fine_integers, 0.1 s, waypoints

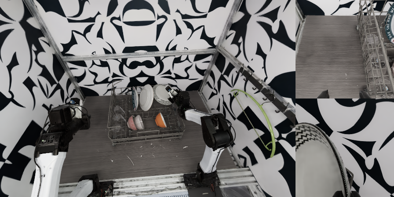R 541 -208 230, 97 22 -10, 23 -77 59, 6. L 272 312 328, 81 0 -59, -1 -100 0, 29. Camera -125 10 862, 68 -5 -73, -8 -100 -1
54130,-20800,22984,19502,8867,19002,571,27204,31216,32775,27979,-93,14254,2935

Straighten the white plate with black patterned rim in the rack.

54407,-21093,21059,20001,9122,18740,0,27221,31203,32801,27930,-120,14269,3033
